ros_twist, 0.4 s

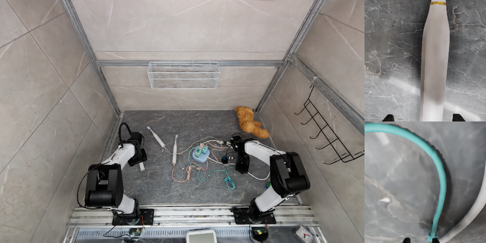R 225 -299 30, -15 -24 -96, 92 -39 -4, 18. L 282 323 48, 15 11 -98, 43 -90 -3, 50. Camera -121 67 886, 65 -1 -76, -1 -100 1

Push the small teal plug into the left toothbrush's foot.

right_twist: {linear: {x: 0.000, y: -0.002, z: -0.020}, angular: {x: 0.00, y: -0.02, z: 0.00}}
right_gripper: {position: 0.017}
left_twist: {linear: {x: 0.011, y: 0.002, z: -0.065}, angular: {x: 0.00, y: -0.02, z: 0.00}}
left_gripper: {position: 0.050}
